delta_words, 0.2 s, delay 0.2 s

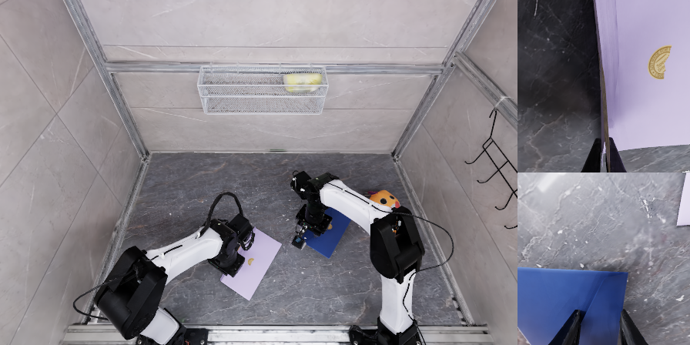R 187 838 431, 5 100 -6, -81 8 58, 36. L -94 863 314, -2 100 3, 84 3 -54, 3. Camera 905, 1 77 64, 100 -1 0

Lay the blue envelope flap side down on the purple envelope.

R right 24 up 95 away 43 tipnear 4 cw 22 tipleft 23 close 4 L right 20 up 8 away 67 tipnear 1 cw 18 tipleft 1 close 3
